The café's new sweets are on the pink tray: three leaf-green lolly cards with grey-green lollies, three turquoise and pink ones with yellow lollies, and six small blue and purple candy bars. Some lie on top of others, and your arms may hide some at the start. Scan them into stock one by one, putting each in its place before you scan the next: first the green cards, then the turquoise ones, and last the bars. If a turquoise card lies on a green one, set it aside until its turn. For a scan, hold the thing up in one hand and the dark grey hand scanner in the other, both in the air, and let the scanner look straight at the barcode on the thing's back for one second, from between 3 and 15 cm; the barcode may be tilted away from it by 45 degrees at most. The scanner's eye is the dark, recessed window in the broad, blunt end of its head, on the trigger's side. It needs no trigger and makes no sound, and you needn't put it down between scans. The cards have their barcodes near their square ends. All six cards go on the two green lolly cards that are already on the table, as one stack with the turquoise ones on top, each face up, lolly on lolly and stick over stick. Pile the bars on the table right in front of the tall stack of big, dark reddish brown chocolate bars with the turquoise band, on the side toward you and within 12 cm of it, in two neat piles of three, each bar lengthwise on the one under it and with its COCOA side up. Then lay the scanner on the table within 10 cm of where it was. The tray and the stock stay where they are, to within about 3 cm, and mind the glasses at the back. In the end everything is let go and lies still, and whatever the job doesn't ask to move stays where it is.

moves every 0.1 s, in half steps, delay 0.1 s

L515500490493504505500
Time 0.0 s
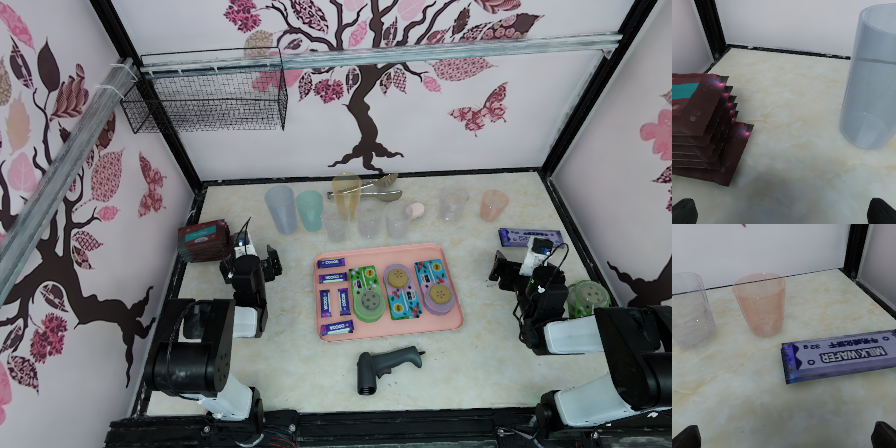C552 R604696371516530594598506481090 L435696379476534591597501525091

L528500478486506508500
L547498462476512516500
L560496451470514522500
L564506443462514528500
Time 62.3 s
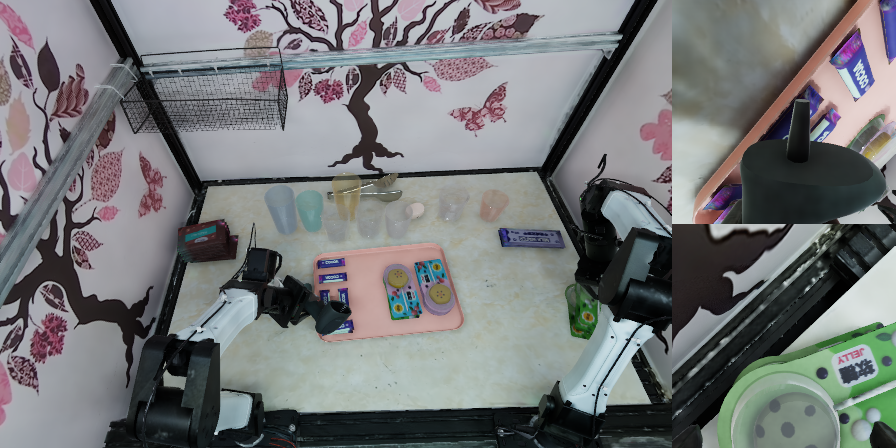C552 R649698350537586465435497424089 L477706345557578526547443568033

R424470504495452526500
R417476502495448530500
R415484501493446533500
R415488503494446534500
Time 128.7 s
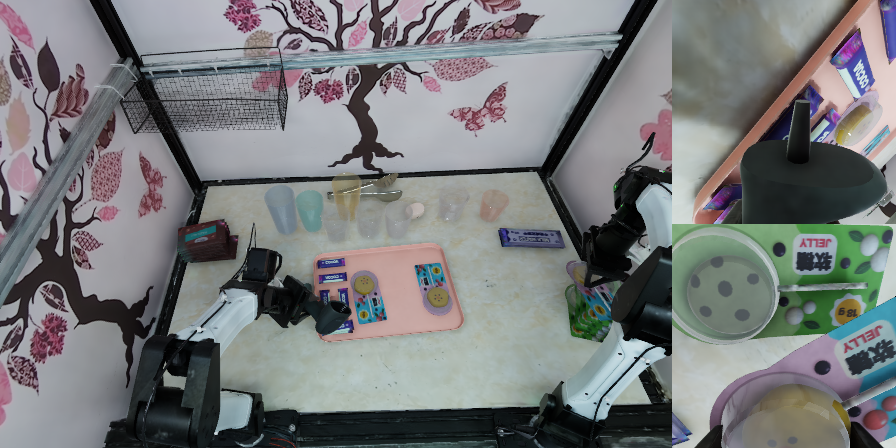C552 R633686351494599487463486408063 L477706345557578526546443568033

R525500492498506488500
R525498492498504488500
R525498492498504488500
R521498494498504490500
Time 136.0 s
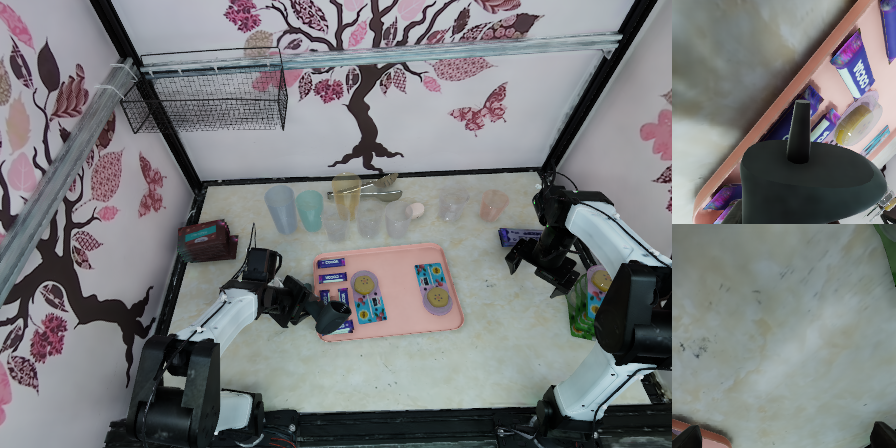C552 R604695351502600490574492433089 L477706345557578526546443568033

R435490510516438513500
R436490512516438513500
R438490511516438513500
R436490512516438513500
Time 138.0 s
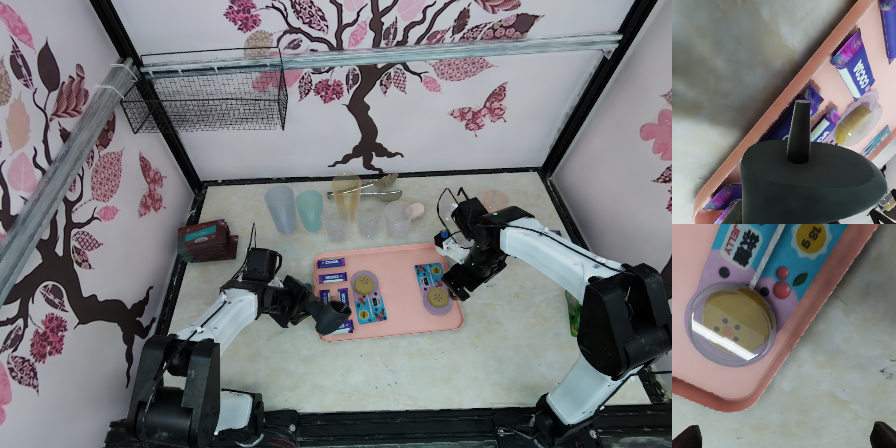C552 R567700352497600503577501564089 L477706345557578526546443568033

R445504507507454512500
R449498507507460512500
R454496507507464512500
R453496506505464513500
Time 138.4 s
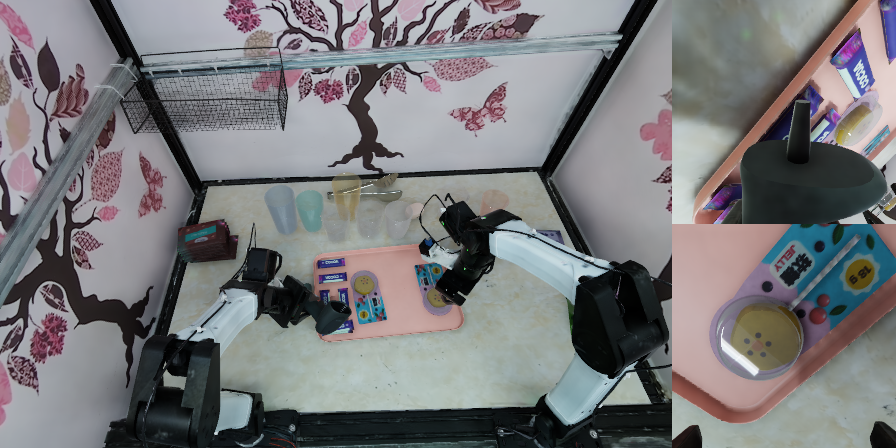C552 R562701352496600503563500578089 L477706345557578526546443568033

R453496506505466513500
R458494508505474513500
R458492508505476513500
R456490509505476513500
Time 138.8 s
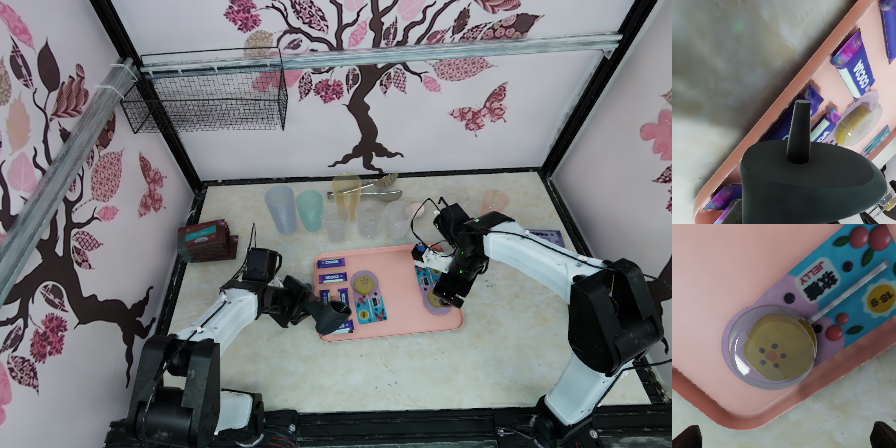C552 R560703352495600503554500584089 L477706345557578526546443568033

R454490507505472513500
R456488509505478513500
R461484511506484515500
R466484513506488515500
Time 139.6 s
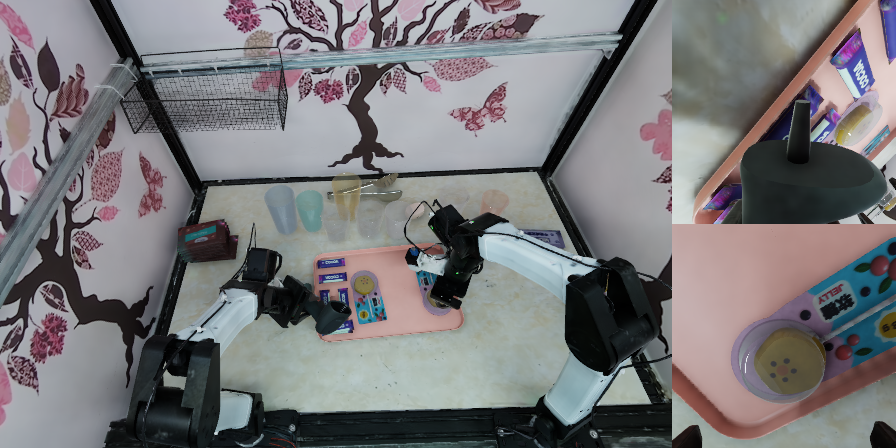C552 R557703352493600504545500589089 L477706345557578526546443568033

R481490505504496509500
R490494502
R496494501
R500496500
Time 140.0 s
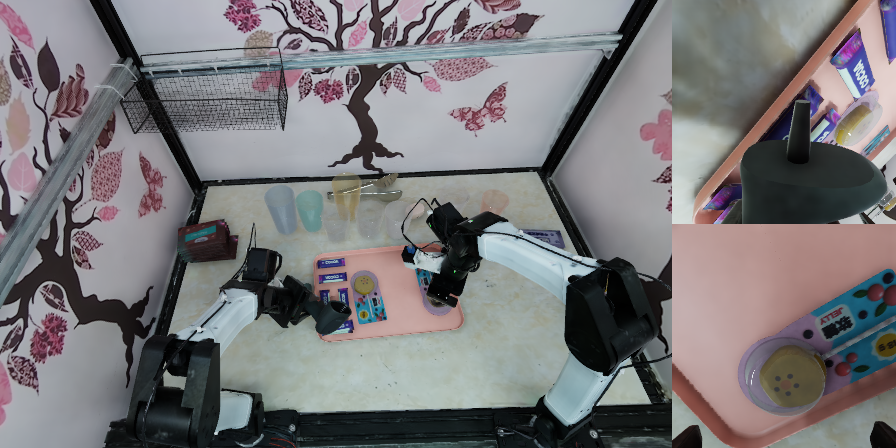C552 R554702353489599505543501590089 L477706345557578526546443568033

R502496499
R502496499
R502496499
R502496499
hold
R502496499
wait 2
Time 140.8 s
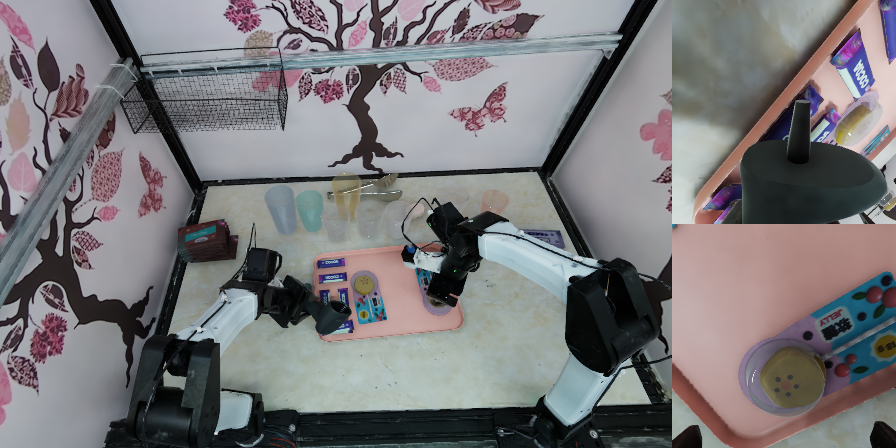C552 R554701353488599505543500590089 L477706345557578526546443568033

hold
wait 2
R502522499
R504542499
R504558499
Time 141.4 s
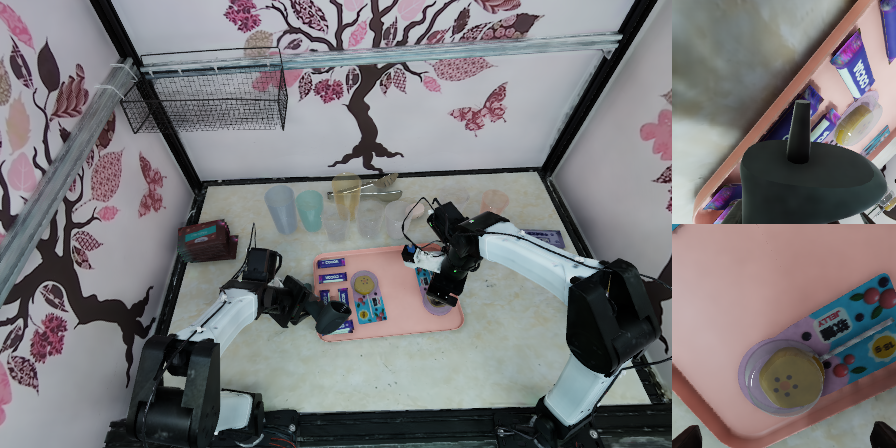C552 R554703353488599506543500590089 L477706345557578526546443568033

R504558500
R500554506
R500550506
R501548504
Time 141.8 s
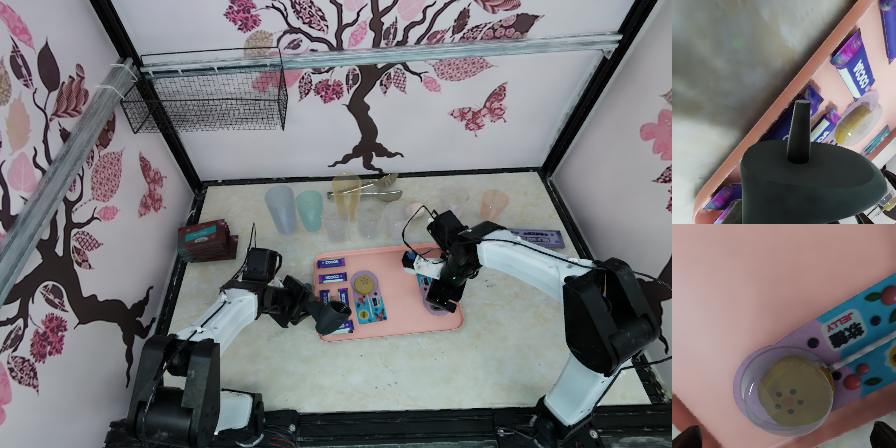C552 R554708352487599507543499590089 L477706345557578526546443568033

R503544501494500496500
R504542500494500496500
R504542499494500496500
R506542498494500496500
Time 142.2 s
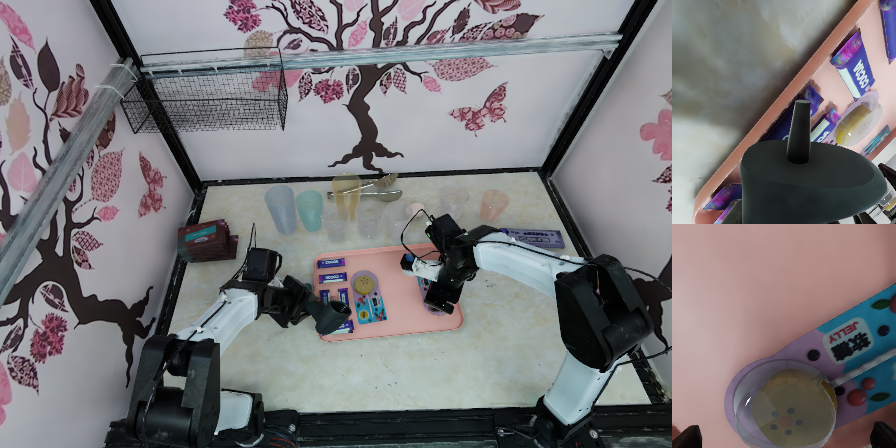C552 R554711353487599507543499590089 L477706345557578526546443568033

R507540495494500496500
R507536495494500496500
R507530495494500496500
R507528495494500496500
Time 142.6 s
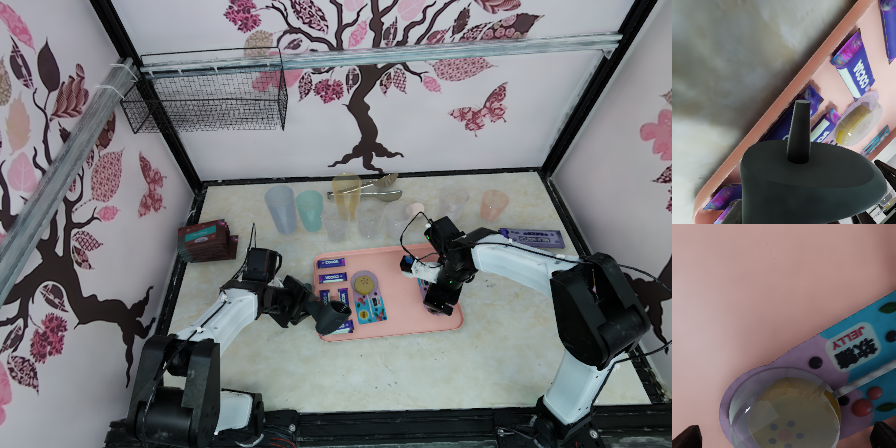C552 R554713353487599507543499590089 L477706345557578526546443568033

R507526495494500496500
R507526495494500496500
R508526493494500496500
R508522493494500496500
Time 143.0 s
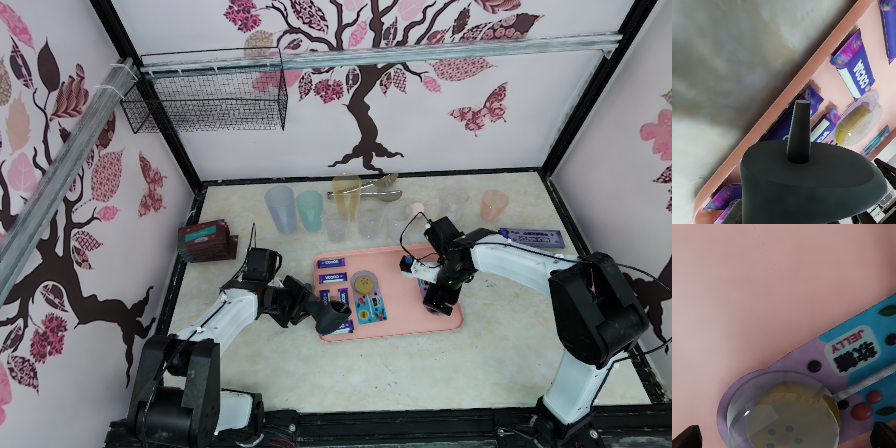C552 R554715353488599506543500590089 L477706345557578526546443568033

R505514496
R503504501
hold
hold
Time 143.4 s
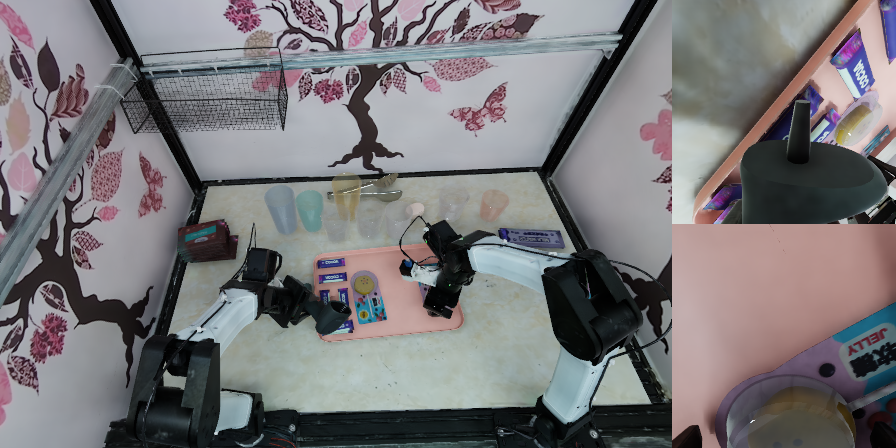C552 R554717352489599504543501590089 L477706345557578526546443568033

hold
R501498502500500500467
R500498500500500500467
R498498501500500500482
R498498501500500500494
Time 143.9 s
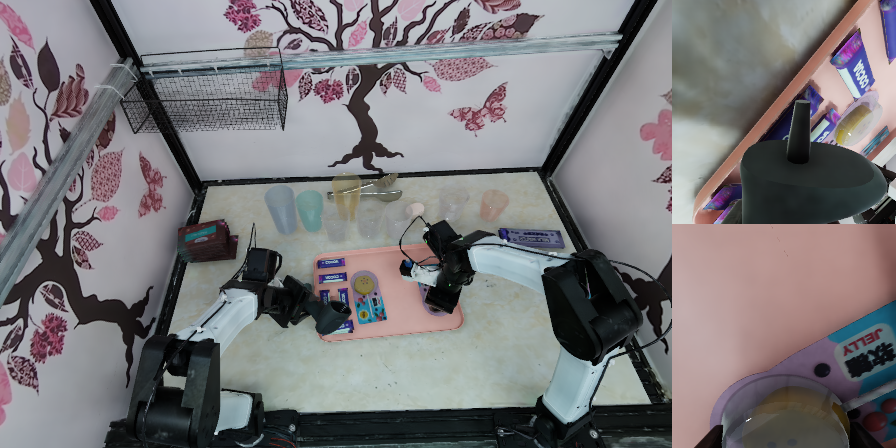C552 R554717352489599504543501590063 L477706345557578526546443568033

R501498502500500500494
R501498502500500500494
R498482501500500500504
R498466501
R496444500501496502500
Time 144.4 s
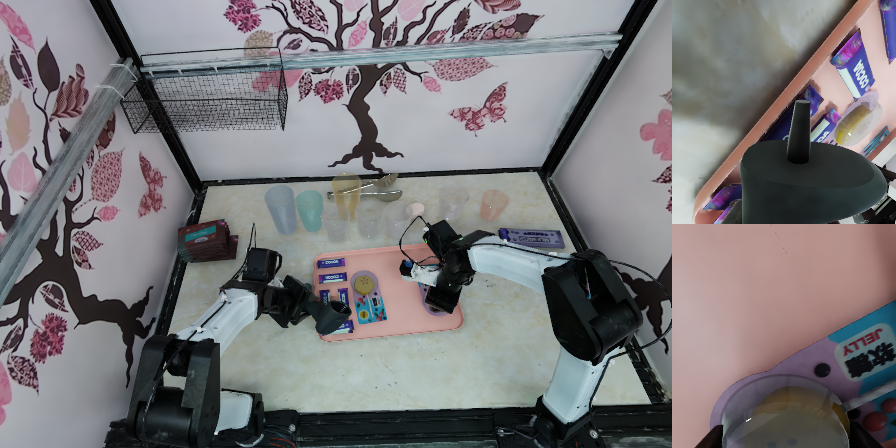C552 R554716352489599504543501590063 L477706345557578526546443568033

R492430497502492506500
R484430487502480510500
R475432480502470516500
R464442473502460523500
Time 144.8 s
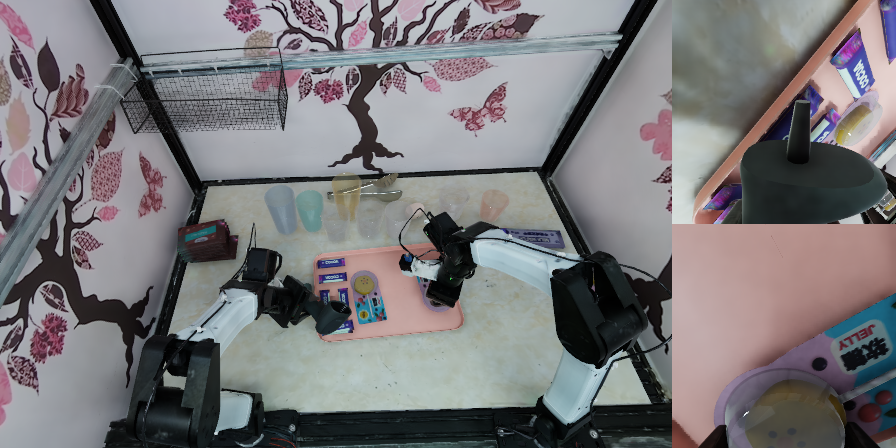C552 R553709353487599504537501593060 L477706345557578526546443568033

R455448468501452525500
R448450467503448529500
R444450466506446532500
R445448468507446534500
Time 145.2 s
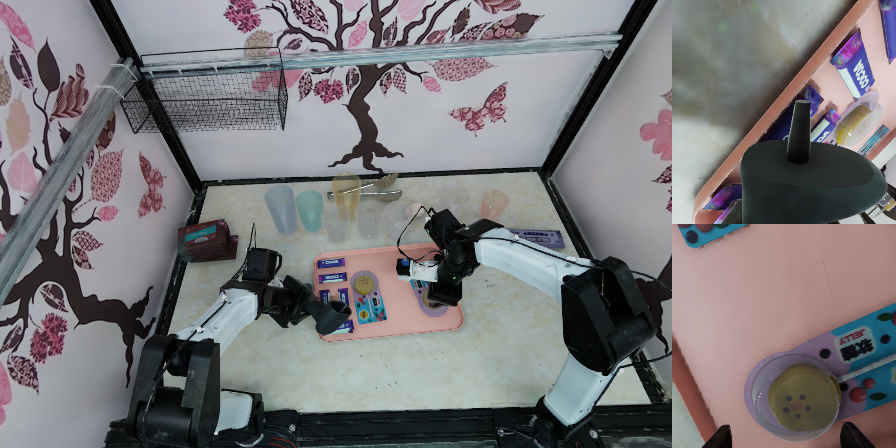C552 R548705349477597500515503599057 L477706345557578526546443568033

R500500500500500500500
R500500500500500500500
R505502502
hold
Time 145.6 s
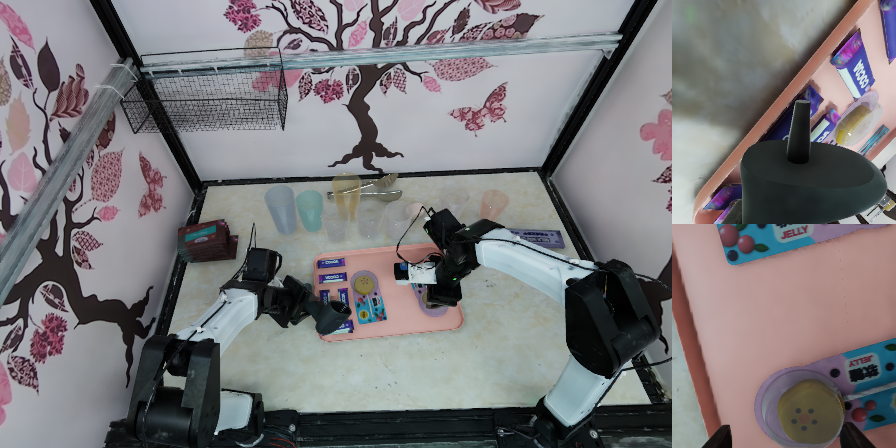C552 R547704348475597499508503600057 L477706345557578526546443568033

hold
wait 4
R497498499501500502532
R497498499501500502532
R497498499500500500518
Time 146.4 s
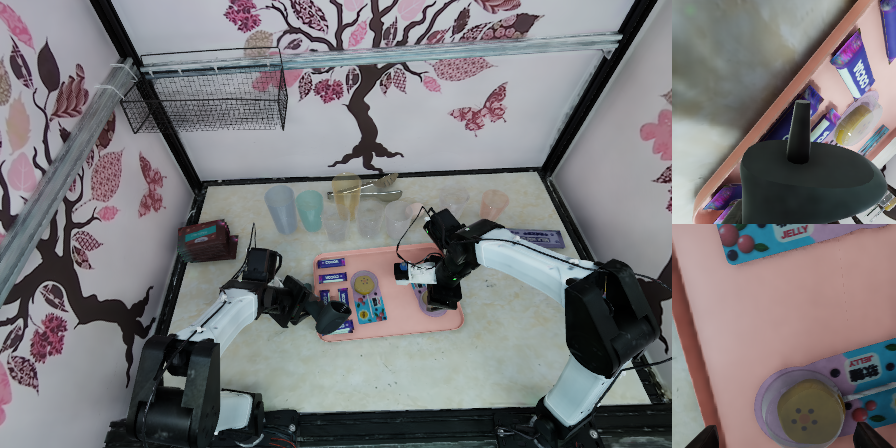C552 R547704348475597499508503600088 L477706345557578526546443568033

hold
hold
hold
R506506504499508496500
R511514506499516492500
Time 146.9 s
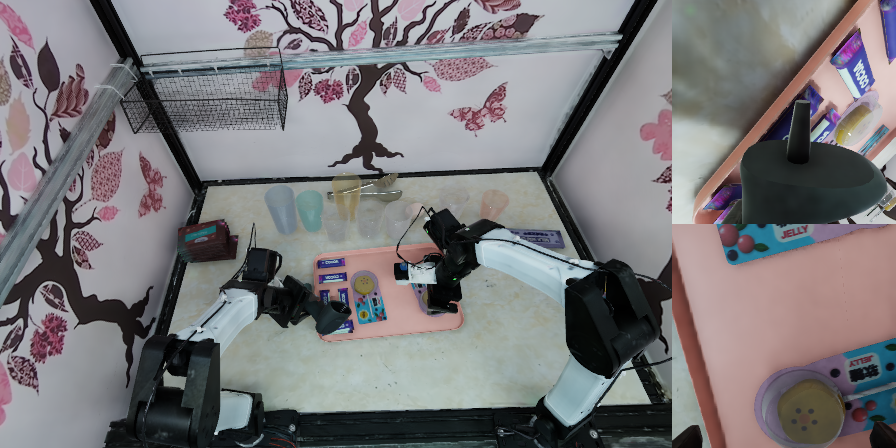C552 R547704348475597499509503600089 L477706345557578526546443568033

R520526514499526486500
R528538517497534482500
R525536514498528484500
R521542511499524486500
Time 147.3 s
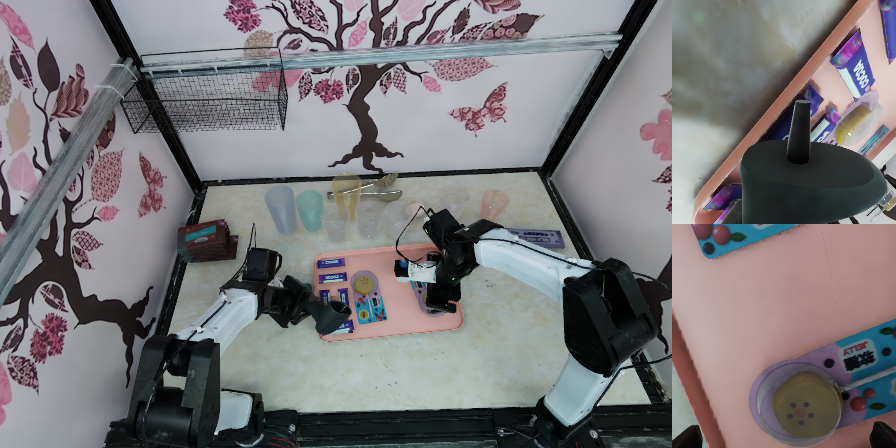C552 R548706350480598501521503598089 L477706345557578526546443568033

R520544507499520487500
R519548505498518488500
R517546504498514488500
R512540504499510492500
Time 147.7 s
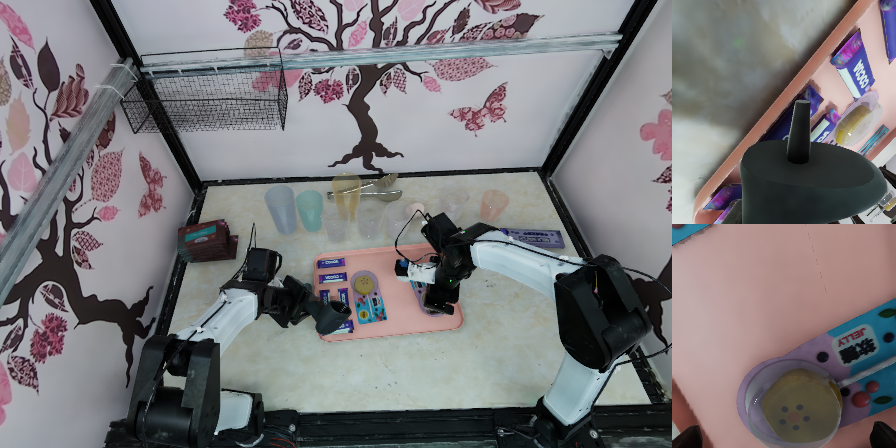C552 R550710351484599502528502596089 L477706345557578526546443568033

R511536502500508494500
R511536500500506494500
R509536501498504494500
R509534501498502494500
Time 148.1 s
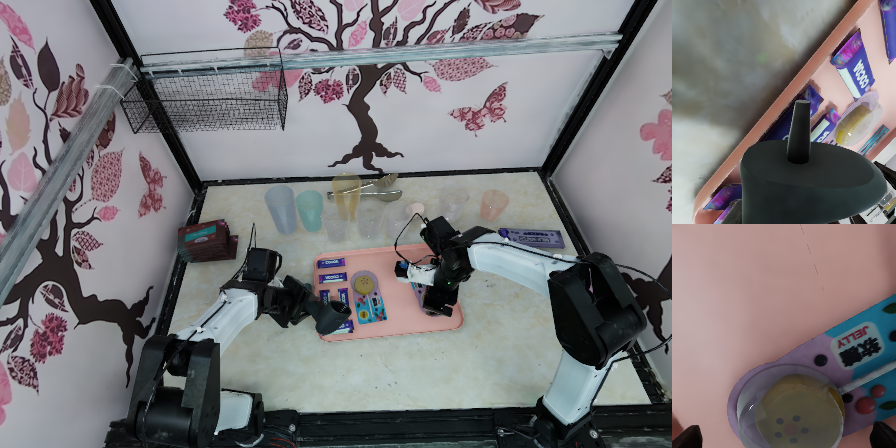C552 R551713351485599503531501595089 L477706345557578526546443568033

R508528499
R507522497
R507520497
R509520496
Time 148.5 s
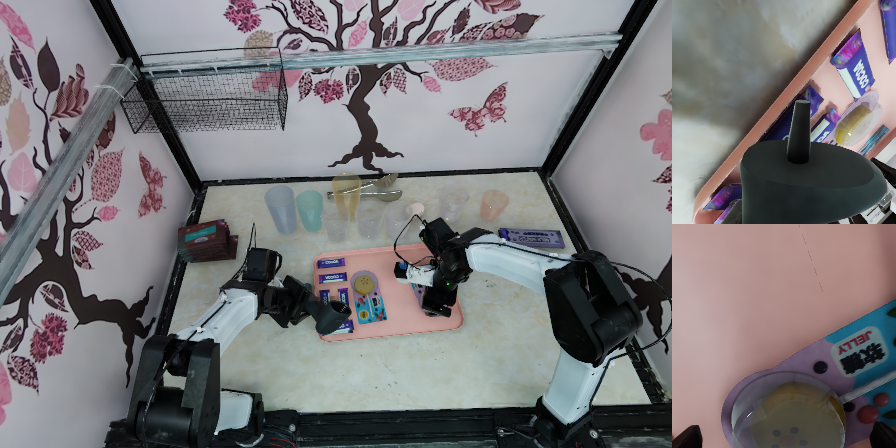C552 R550714352485599503531501595089 L477706345557578526546443568033

R509520496
R509518496
R506510498
hold
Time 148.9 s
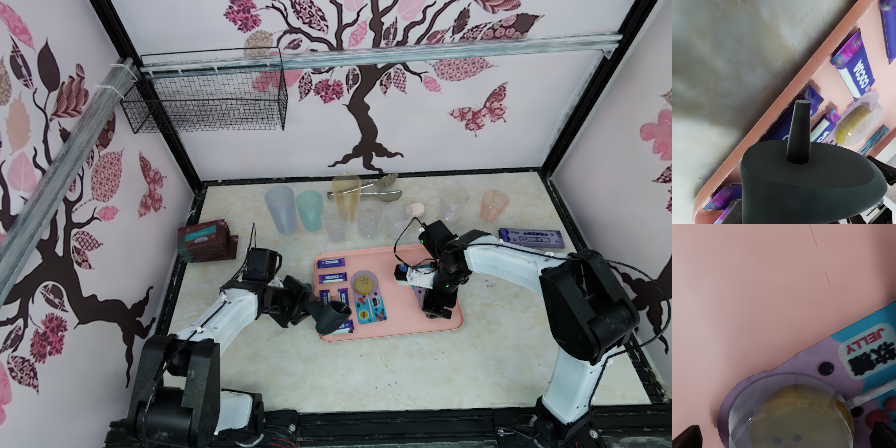C552 R551716351487599502531502595089 L477706345557578526546443568033

hold
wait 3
R502500499
R504502500
R504502500500500500466
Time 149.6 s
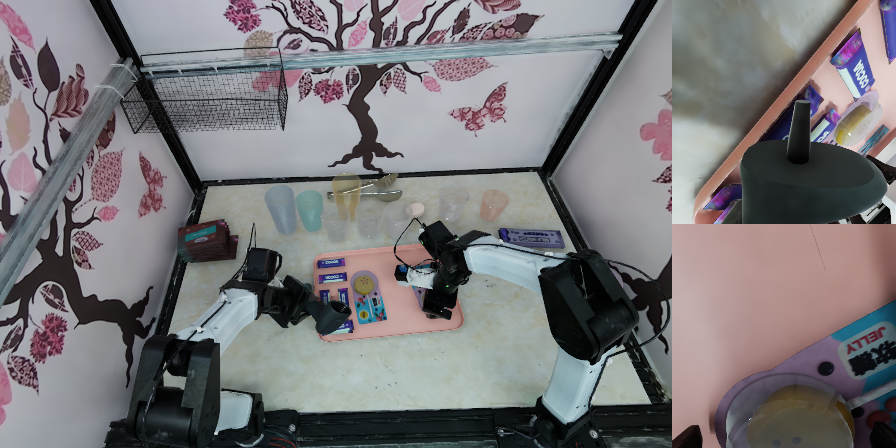C552 R552717351488599502531502595089 L477706345557578526546443568033

R503502501500500500466
R503500503500500500482
R503500503500500500492
R503500503500500500493
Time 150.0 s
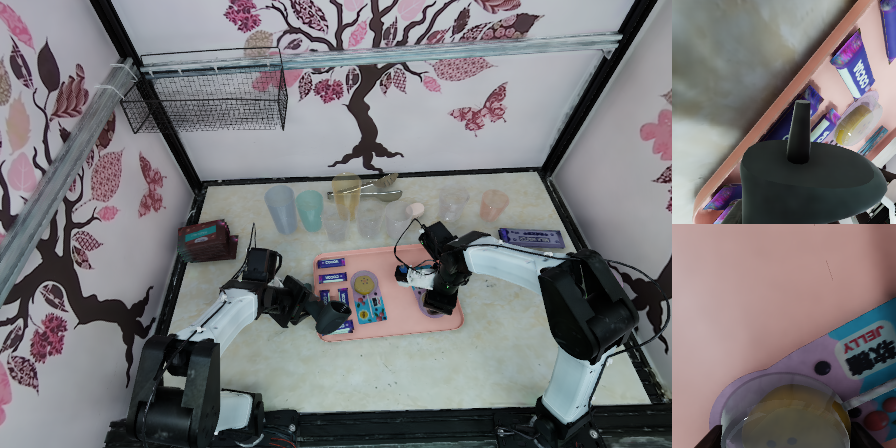C552 R552717351488599502531502595063 L477706345557578526546443568033

R503500503500500500493
hold
hold
hold
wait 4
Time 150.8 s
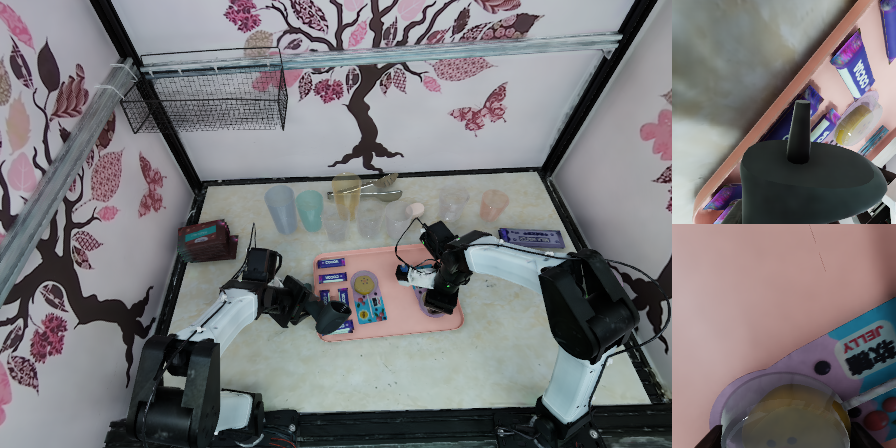C552 R552717351488599502532502595063 L477706345557578526546444568033

hold
R498484501
R498470501
R495450498501496502490
R490432497502494506490
R483428489502484510494
R473424485504474516495
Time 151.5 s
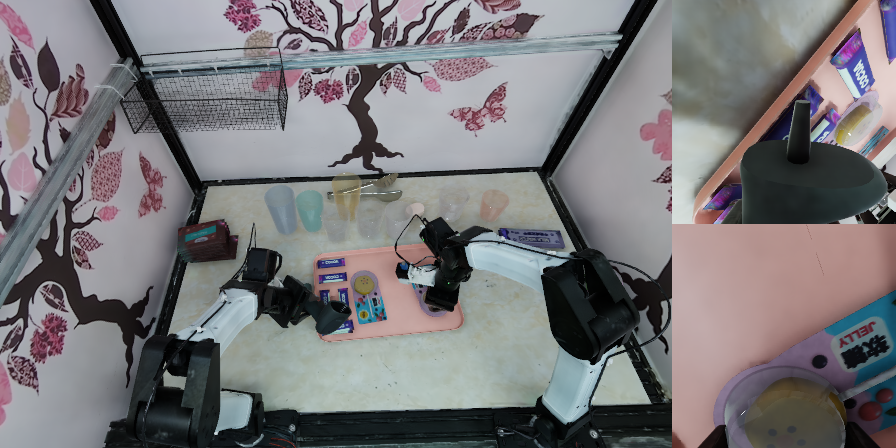C552 R552713351488599501530503595058 L477706345557578526546444568033

R462430479505464524500
R452438471505456528500
R447444469503452531500
R500500500500500500500
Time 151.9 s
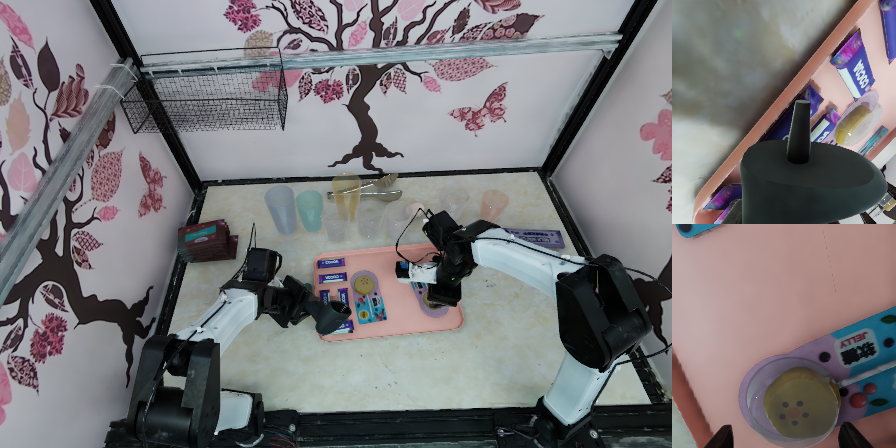C552 R549707349480598499514503599055 L477706345557578526546444568033

R500500500500500500500
hold
R495496498
R493494498
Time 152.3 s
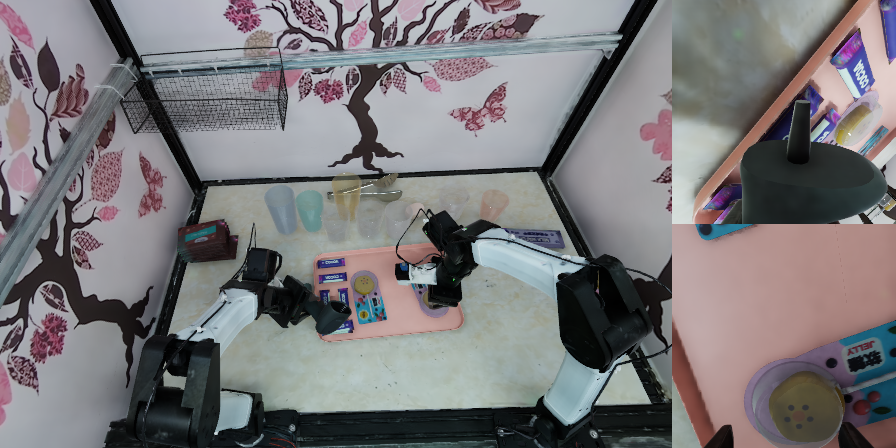C552 R549707349481598499514504599055 L477706345557578526546444568033

R493494498
R493494498
R493494498
R493494498
R496494500
R496494500501500502534
R498494501501500502534
R498494501501500502519
R498494501
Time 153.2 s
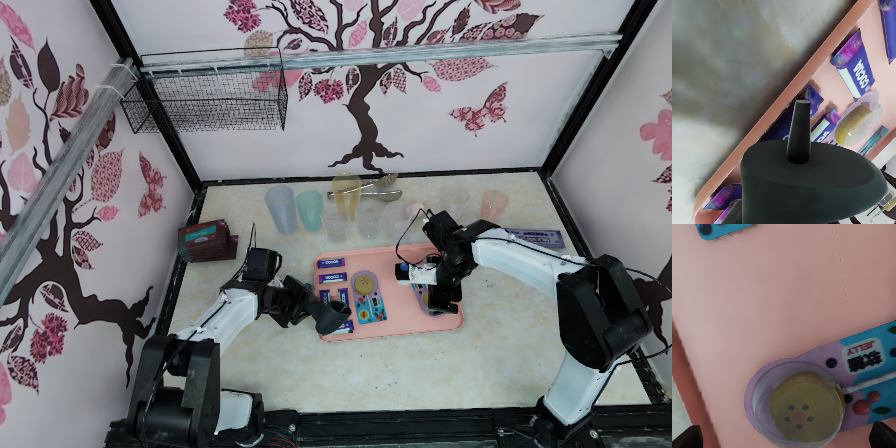C552 R549707349481598499514504599089 L477706345557578526546444568033

R496494501
R497496499
R501500502501508497500
R504504505500514494500
R510514509499524487500
R515522511501530480500
